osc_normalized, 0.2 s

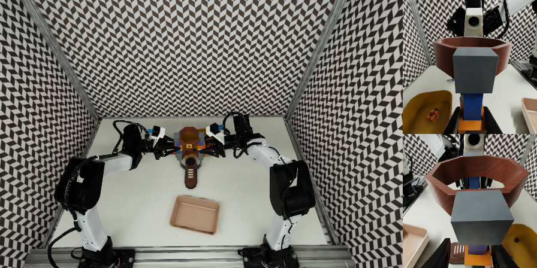R 371 -58 220, 1 97 -24, 100 -1 3, 45. L 377 45 217, 0 -100 -1, -100 0 -3, 25. Camera -114 -56 892, 63 0 -77, -1 -100 -1

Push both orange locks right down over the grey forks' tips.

[0.002, -0.005, 0.000, 0.001, 0.003, -0.005, 0.04, 0.000, 0.000, 0.000, 0.000, 0.000, 0.000, 1.00]
